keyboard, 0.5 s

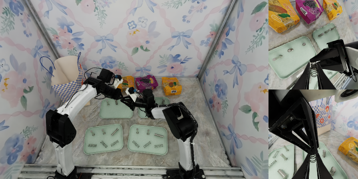R -99 720 520, -95 10 28, 29 10 95, 16. L -111 692 527, 48 83 28, 82 -32 -47, 17. Camera 878, -3 76 64, 100 3 0

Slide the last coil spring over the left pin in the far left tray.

R> d14 r3 s3 e1 z15 L> a1 w1 x17
